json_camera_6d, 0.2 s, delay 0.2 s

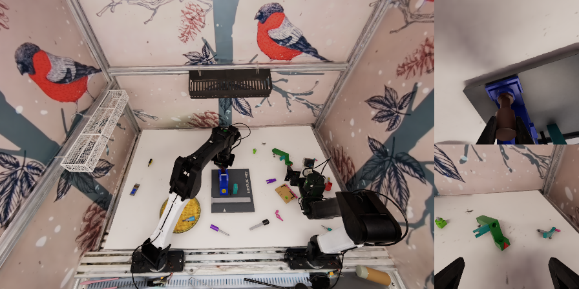R 393 117 906, 12 -55 83, 99 8 -9, 89. L 30 116 955, 2 63 77, 94 25 -22, 20. Camera 883, -1 -64 -77
{"right": {"position": [0.393, 0.117, 0.906], "rotation": [0.024, -0.832, -0.554, 0.993, 0.085, -0.085], "gripper": 0.089}, "left": {"position": [0.030, 0.116, 0.955], "rotation": [0.332, -0.733, 0.594, 0.943, 0.245, -0.224], "gripper": 0.020}}

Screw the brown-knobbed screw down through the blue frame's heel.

{"right": {"position": [0.393, 0.116, 0.906], "rotation": [0.025, -0.832, -0.555, 0.993, 0.086, -0.085], "gripper": 0.089}, "left": {"position": [0.030, 0.116, 0.955], "rotation": [0.368, -0.723, 0.585, 0.930, 0.274, -0.247], "gripper": 0.008}}
